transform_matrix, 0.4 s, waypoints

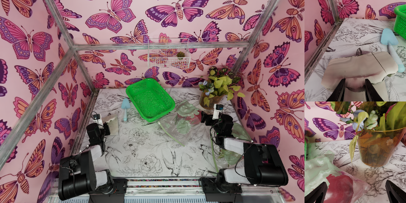R 387 -310 138, 95 4 -31, 1 -100 -8, 91. L 338 383 98, 88 16 -45, 18 -98 0, 30. Camera -121 50 891, 63 1 -78, -1 -100 -2
right matrix: 0.314 0.011 0.949 0.387 -0.076 -0.996 0.037 -0.310 0.946 -0.084 -0.312 0.138; gripper: 0.091
left matrix: 0.445 0.180 0.877 0.338 0.084 -0.984 0.160 0.383 0.891 0.002 -0.453 0.098; gripper: 0.030

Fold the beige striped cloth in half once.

right matrix: 0.313 0.011 0.950 0.387 -0.076 -0.996 0.037 -0.310 0.947 -0.084 -0.311 0.138
left matrix: 0.581 0.162 0.798 0.317 0.102 -0.987 0.127 0.375 0.808 0.008 -0.589 0.070; gripper: 0.027
